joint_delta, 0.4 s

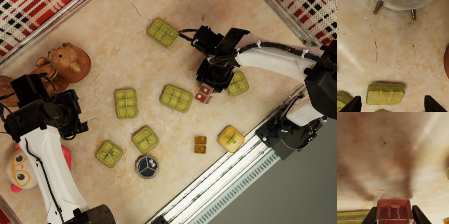R joints 13 100 58 -52 -22 82, 254 -180 24, -14 35 -93, -94 -35 1, 41. L joints -13 127 119 -75 9 -82, 441 175 107, 6 -19 -98, 92 -36 13, 70. Camera 218 17 862, 7 -5 -100, -65 -76 0

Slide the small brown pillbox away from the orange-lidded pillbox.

R480503524486499516496 L500500500500500500501
